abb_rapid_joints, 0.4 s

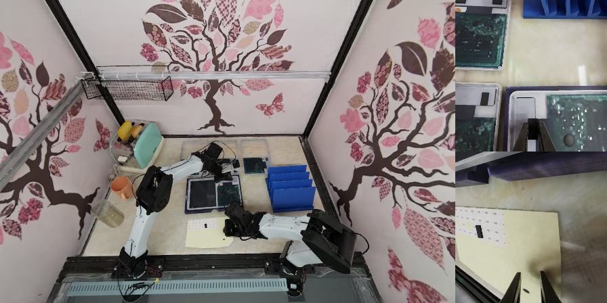R joints 56 78 26 -8 -10 57, 135 -53 20, 14 50 -86, 8 -87 -49, 19. L joints -35 132 103 -35 30 44, 388 -75 57, 2 -63 -78, -100 -5 1, 10. Camera -127 -62 892, 64 0 -77, -2 -100 -1
T_ROB_R: MoveAbsJ [55.7,77.7,26.2,-8.4,-9.5,56.7], vmax, fine, tool0;
T_ROB_R: g_MoveTo 19.3;
T_ROB_L: MoveAbsJ [-34.7,131.8,102.9,-34.7,30.3,44.1], vmax, fine, tool0;
T_ROB_L: g_MoveTo 9.6;

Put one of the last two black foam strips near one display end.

T_ROB_R: MoveAbsJ [55.8,79.3,25.6,-5.0,-9.2,56.6], vmax, fine, tool0;
T_ROB_R: g_MoveTo 18.4;
T_ROB_L: MoveAbsJ [-35.2,133.5,103.2,-30.3,29.5,42.5], vmax, fine, tool0;
T_ROB_L: g_MoveTo 5.7;
